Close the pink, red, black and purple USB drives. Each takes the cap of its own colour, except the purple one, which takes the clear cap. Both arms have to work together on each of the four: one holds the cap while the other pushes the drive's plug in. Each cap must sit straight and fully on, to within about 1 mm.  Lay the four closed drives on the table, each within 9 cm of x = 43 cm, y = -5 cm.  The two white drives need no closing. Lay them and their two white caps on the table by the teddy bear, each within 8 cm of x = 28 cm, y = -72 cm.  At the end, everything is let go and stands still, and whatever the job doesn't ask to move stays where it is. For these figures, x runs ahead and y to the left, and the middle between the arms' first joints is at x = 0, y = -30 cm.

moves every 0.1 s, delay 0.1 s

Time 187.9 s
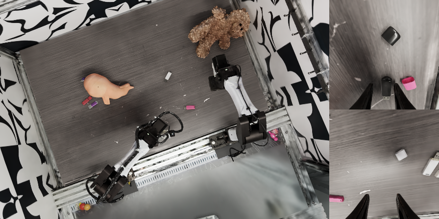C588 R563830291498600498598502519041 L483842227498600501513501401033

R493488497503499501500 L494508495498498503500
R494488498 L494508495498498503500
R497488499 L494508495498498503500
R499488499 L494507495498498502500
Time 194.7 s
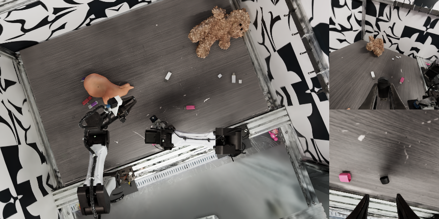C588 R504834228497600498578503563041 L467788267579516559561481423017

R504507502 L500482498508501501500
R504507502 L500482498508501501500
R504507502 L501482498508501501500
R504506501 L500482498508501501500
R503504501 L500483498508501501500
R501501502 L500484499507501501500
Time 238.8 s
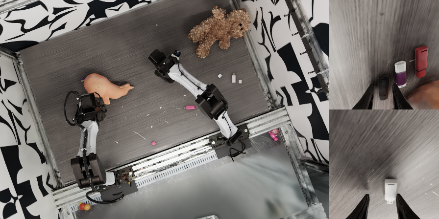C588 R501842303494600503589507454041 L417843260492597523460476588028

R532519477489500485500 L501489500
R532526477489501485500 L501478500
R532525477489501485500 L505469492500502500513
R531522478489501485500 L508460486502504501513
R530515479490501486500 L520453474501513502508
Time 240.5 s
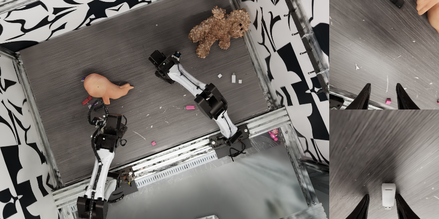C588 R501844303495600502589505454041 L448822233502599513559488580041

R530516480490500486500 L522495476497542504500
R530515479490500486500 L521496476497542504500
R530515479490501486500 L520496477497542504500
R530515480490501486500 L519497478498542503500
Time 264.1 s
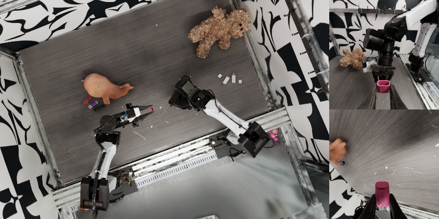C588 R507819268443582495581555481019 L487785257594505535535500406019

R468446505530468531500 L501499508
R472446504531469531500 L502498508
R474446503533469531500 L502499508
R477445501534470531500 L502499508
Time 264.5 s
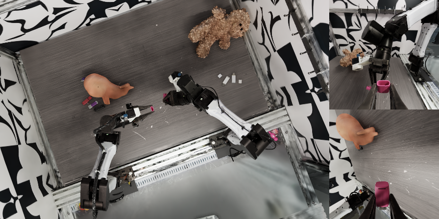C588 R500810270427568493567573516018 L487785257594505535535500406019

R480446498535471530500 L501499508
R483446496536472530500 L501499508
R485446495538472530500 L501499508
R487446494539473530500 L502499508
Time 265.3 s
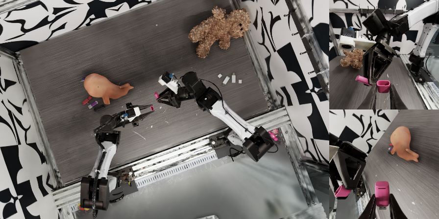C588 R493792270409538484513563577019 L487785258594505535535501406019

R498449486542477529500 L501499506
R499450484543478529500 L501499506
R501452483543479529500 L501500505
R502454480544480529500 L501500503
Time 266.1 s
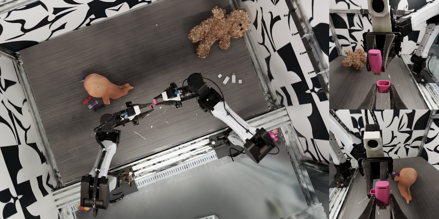C588 R491777265406514470469499595019 L487785260593505536536501407019

R500476483518491514500
R502480488512493510500
R502483489509495508500
R502485490507495507500
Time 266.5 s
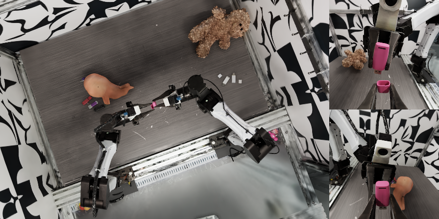C588 R490774263406510466465483592019 L487785260593504536536501407019

R502486490506495506500
R502486490505495506500
R502487490505496506500
R502487490505496506500
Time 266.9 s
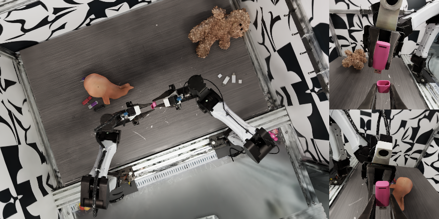C588 R490774263406510466465482592019 L487785260593504536536501407019

R502487490505496505500
R502487490505496505500
R502486491505496505500
R502486491504496505500
R502486490504496505500
R502486490504496505500
R502486490505496505500
R502486491505496505500
R502486491505496505500
R502486490504496505500
R502486490504496505500
R502486490504496505500
R502486491505496505500
R502486490505496505500
R502487491504496505500
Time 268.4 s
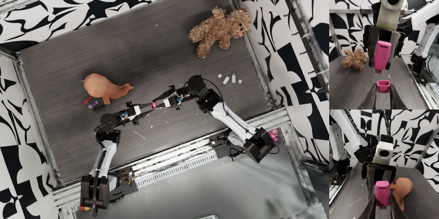C588 R490774263407509466464481592019 L487785260593505536536501407019

R502487492504497505500
R503487493504497505500
R503488493504497504500
R503489492503497504500
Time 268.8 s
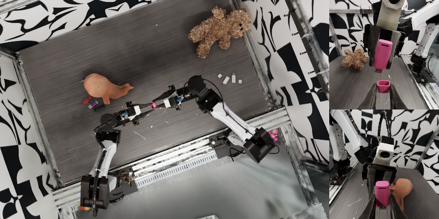C588 R490773263407509465464480591019 L487785260593505536536501407019

R503489493503497504500
R499490492503497504500
R496490491504497504500
R493491490503497504500
R491493492503498503500
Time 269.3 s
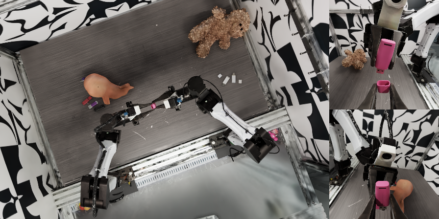C588 R489773261407508464463479590019 L487785260593505536536501407019

R493496497503499503500
R495498500502500503500
R497498501503501503500
R499500500503501503500
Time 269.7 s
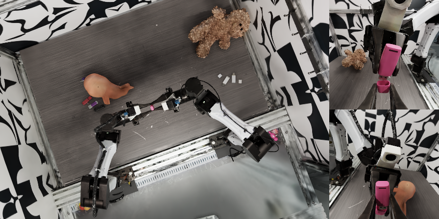C588 R487774260408508462461479590019 L487785260593505536536501407019

R499502499502500503500
R499503499502500503500
R499502499502500503500
R499503498
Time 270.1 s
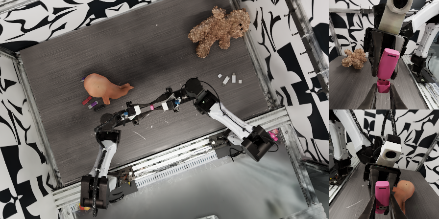C588 R487775260407508463462478590019 L487785260593505536536501407019

R499502499
R499502499
R499501498
R499501498
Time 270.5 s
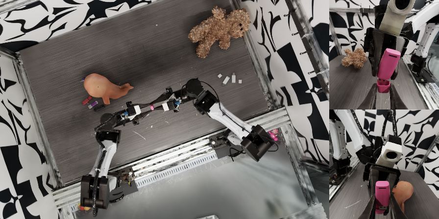C588 R487775260407507463463476590019 L487785260593505536536500407019

R500501498
R500501498
R500501498
R500501498
R499502498
R499501498
R499501498
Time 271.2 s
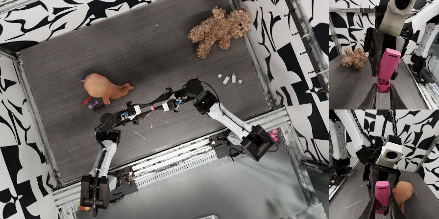C588 R487775260407506463463475590019 L487785260593505536536500407019

R500502498
R500502499
R500502499
R500502499
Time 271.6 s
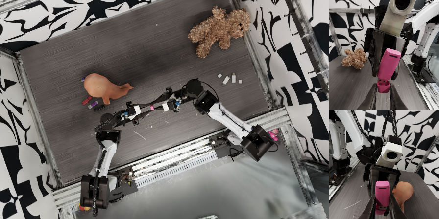C588 R487775260407506463463475589019 L487785260593505536536501407019

R500502499
R500502499
R500502499
R500502499
R500502499
R500502499
R500502499
R500502499
R500502499
R500502499
R500502498
R499503498
R499503498500499499500
R499504498
R499502499
R499502498
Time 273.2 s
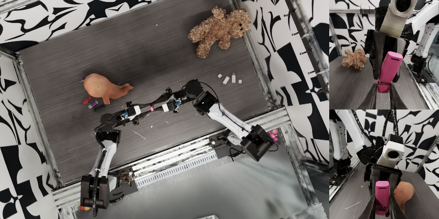C588 R487776259407506463462475589019 L487785260593505536536501407019

R499502498
hold
hold
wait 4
R500501497
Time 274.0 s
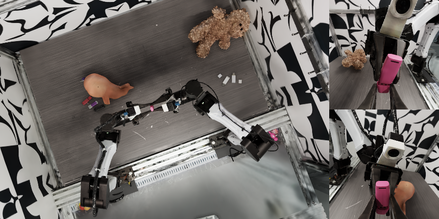C588 R487776259407507463463476590019 L487785260593505536536501407019

R501501496
R502502494
R504503493
R503503493498499500500
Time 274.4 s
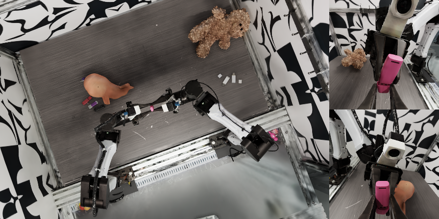C588 R487777259407507464463476590019 L487785259593505535535500406019

R503503494497499500500
R502504495495499500500 L499499501
R502505495493498499500 L499499502
R502506497487498498500 L499499501
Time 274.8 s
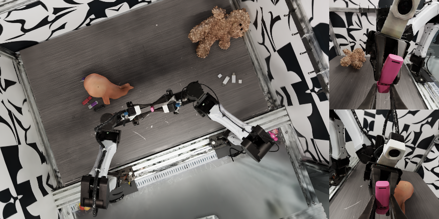C588 R487777259406505465465475590019 L487785259594505535535500406019

R501507499481497497500 L499499502
R500509501477497496500 L499499502
R500510503475497495500 L499499502
R501513502478497495500 L500498502
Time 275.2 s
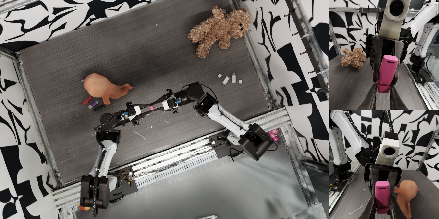C588 R487778260406501465465488593019 L487786259594505535535500406019

R501518502480497495500 L500498501
R501518502484497496500 L501498500
R501520502486497496500 L501497500
R501521502487497495500 L501495499503500499500
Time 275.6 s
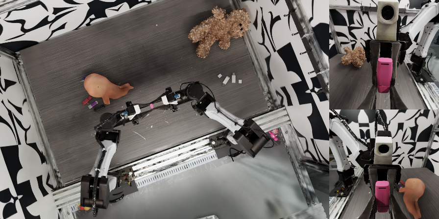C588 R487780261406497465465501594019 L487787260593506536536498407019

R501519501489497494500 L502494499504501499500
R501521501489498494500 L502492498505501499500
R502523501489498493500 L502491498506502499500
R501526502488498492500 L502491498506502500500
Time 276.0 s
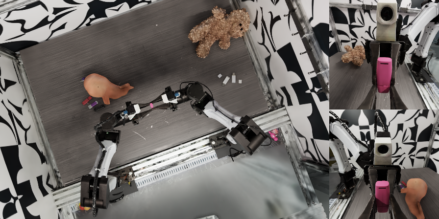C588 R486781261407495464464504593019 L486787260593507537537496407019

R501527502487498492500 L502491498506502500500
R501526502488498492500 L503490498507502499500
R502524501489498492500 L503488498508502499500
R502523501490498491500 L503487498509502499500
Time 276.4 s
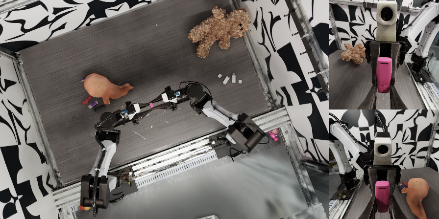C588 R486782262407493464464507593019 L486789260592508537538493408019

R502522501491498491500 L503486497509502499500
R502522501491498491500 L503486497509502499500
R502522501491498491500 L503486497509502499500
R502522501491498491500 L503486497509502499500
R502522500491498491500 L503486497509502499500
R502524501490497491500 L503486497509502499500
R501526502488496490500 L503487498509502499500
R501529503487496489500 L503487498508502499500
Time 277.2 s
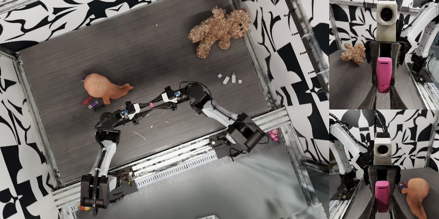C588 R486782262407492464463507593019 L486788260592508537538494408019

R500532503485495487500 L502489498507501500500
R501532501489496487500 L503489498507502500500
R502532498492496488500 L503489497507502500500
R502532496495497488500 L503489497507502500500
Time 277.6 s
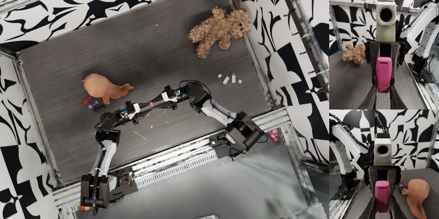C588 R486782262408492462462506592019 L486788261592507538539494408019

R503532495497497488500 L503489497507502500500
R502532497494497488500 L503489497507502500500
R501532499491497488500 L502489497506502499500
R500532500487497488500 L501489497506502499500
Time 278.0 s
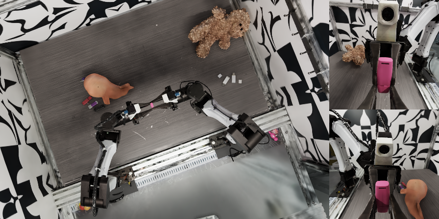C588 R487782262408494462462502593019 L487788260592507538538496408019

R500531501485497487500 L501489497506502499500
R500531501486497487500 L501489498506502499500
R500531501487497488500 L501488498506502499500
R500531501487497488500 L501488498506502499500
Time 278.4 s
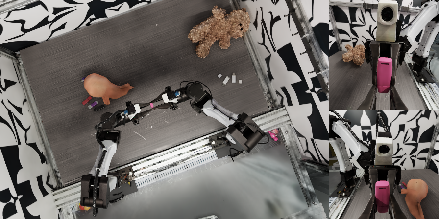C588 R486782261408494462462503592019 L486788260592507538538496408019

R500531501487498488500 L502488498506502499500
R500531501487498488500 L502488498506502499500
R500531501487498488500 L502488498506502499500
R500531501488498488500 L502488498506502499500
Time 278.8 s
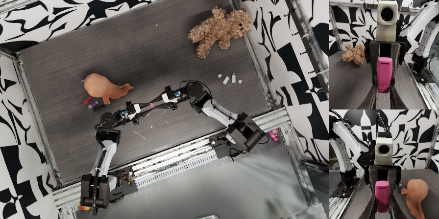C588 R486782262408493462462503592019 L486788260592507538538495408019

R501531501488498488500 L502488498507502500500
R501523500491498489500 L502488498507502500500
R501515499494499491500 L502488498507502500500
R502507498497499492500 L502488498506502499500
R502501497500500494500 L501489498506502499500
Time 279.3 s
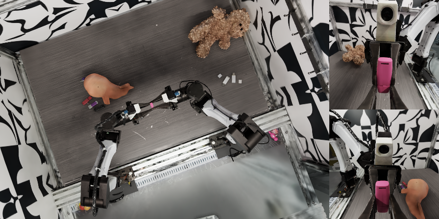C588 R487781261408494462462503592019 L487788260592507538538496408019

R501495497502500496500 L501490498505502500500
R501491498503501497500 L500494499503501500500
R500494499502500497516 L499497500
R500496499500500498516 L499498500
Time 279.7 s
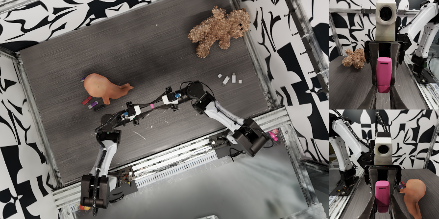C588 R487779260407497463463500593021 L487786260593504537537501407019

R500498501499500498511
R499499503 L499501499497501501500
R499498504 L499503500496501501500
R500498504 L499503500496501501500
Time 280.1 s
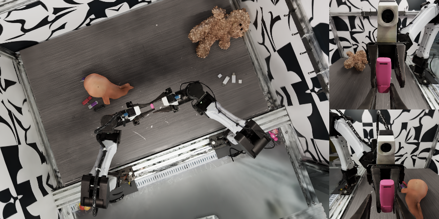C588 R487779259408499461461500592034 L487785260593503537537503407019

R507498507 L499503500496501501500
R514498509 L499503500496501501500
R527498514 L499503500496501501500
R539498518 L498504500496500501500
R533499514 L488509509492496502500
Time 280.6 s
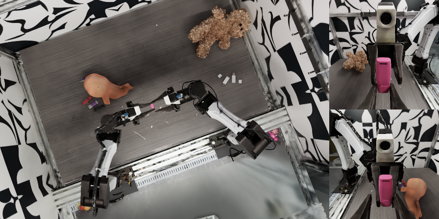C588 R491779261407499462462501593034 L488783260593502537536505407019

R520493505 L479516518487491503500
R509488499503497503500 L464526531480484505500
R507488499504498504500 L451533539474479507500
R506488500504499504500 L442539538470476508500
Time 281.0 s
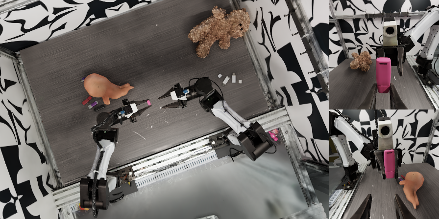C588 R496781264407501463463505593034 L482780265590505543543505410019

R506488501504500504500 L438543534468475508500
R505487502504500504500 L436550525465475508500
R505487502504500504500 L435553518463475507500
R505486502505500504500 L433556510461476507500
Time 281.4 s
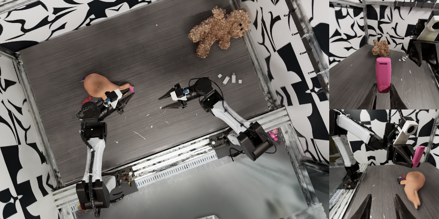C588 R496782264407501462462506592034 L463783276576520562564493424019

R505486502505500504500 L432559503459477506500
R505486502505500504500 L432563494456478505500
R505486502505500504500 L433568486454479504500
R505486503505500504500 L436569476452481502500
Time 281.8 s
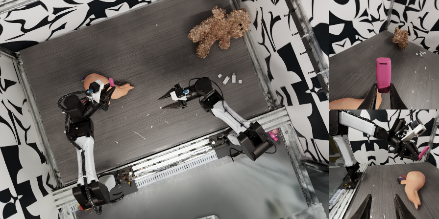C588 R496782264408501462462506592034 L442787280557541571581483445019

R504487503504500504500 L438568469451482501500
R504488503504501504500 L441566461449483499500
R503488503504501504500 L444565455448485498500
R503488503504501504500 L449565450447487495500
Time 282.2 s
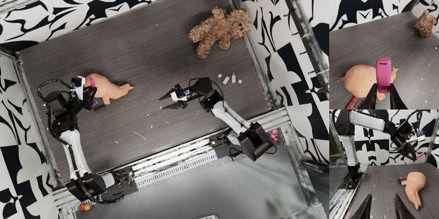C588 R497781263408501461461505592034 L420795278540566564591473470019

R503489503504501504500 L453566447446489493500
R503489504504501503500 L459571449446490491500
R504489504504501503500 L464573451447492490500
R504489504504501503500 L476578462452494489500
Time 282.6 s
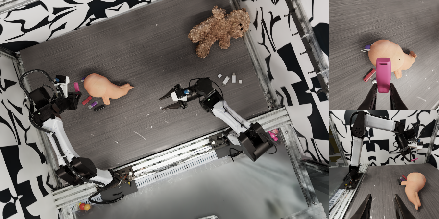C588 R497781263408500461461505592034 L401807272533585540594467494019

R503489503504501503500 L486580471456496489500
R503489503504501503500 L500571480465497490500
R503489503504501503500 L509560484473497490500
R503489504504501503500 L515540481479497491500
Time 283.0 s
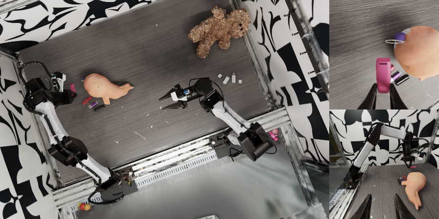C588 R497781263408500461461505592034 L391827273534592518593464507019

R503489504504501503500 L515524479483497492500
R503490503504501503500 L512517478485497492500
R502491504503501503500 L510517476485497492500
R502491504503501503500 L510518475485497492500
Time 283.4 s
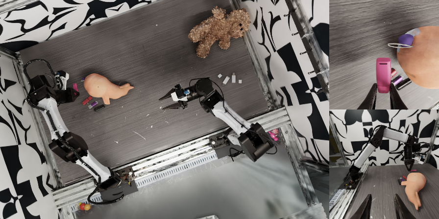C588 R497780263408500461461505592034 L392830275534593515593464508019

R502491504503501503500 L511519474484497491500
R502491504504501503500 L512520474484497491500
R502491504503501503500 L512520474484497491500
R502492503503501503500 L512520474484497491500
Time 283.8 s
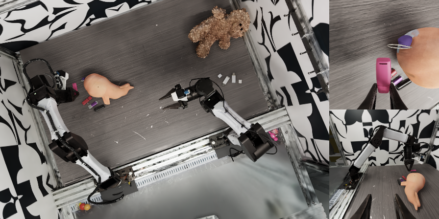C588 R497780263408500461462504592034 L392829275534593515593465508019

R502492502503500503500 L512520474485498491500
R502493502502500502500 L512521474485498491500
R502494502 L512521474484498491500
R501494502 L512521474484497491500
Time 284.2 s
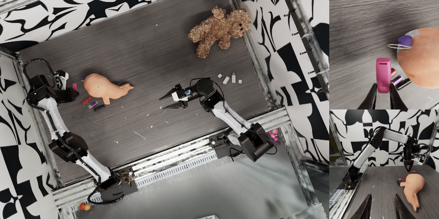C588 R497780263408499461461502592034 L392829275534593515593465508019

R501494502 L512521474484497491500
R501494502 L512521474484497491500
R501495503 L512521474485498491500
R501494503 L512521474485498491500
R501494502 L511519475486498492500
R501494502 L511516476486498492500
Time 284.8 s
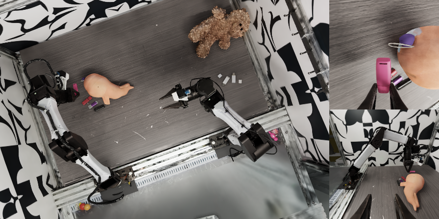C588 R497780263408499461461503592034 L393830274535593513593464509019

R501494502 L510516476487498492500
R501495502 L510516476487498492500
R500495502 L510516477487498493500
R500495502 L511516478487498493500
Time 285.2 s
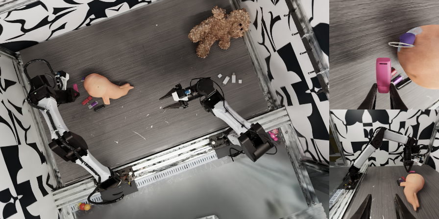C588 R497780263408499461461503592034 L393831274535593513593464510019

R500494502 L510516477487498493500
R500494502 L510516477487498492500
R500495502 L510516478487498492500
R500495502 L511519478487498492500
R500494502 L512522480486498492500
R500494502 L512523481486498491500
R500494502 L513525482486498491500
R500494502 L513523483486498491500
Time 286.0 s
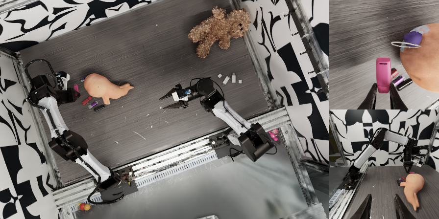C588 R497780263408499461461503592034 L393833274536593510592463511019

R500495502 L514521483487499492500
R500495502 L513517484487499492500
R501496501 L513517483487499492500
R501497501 L513518483487498492500
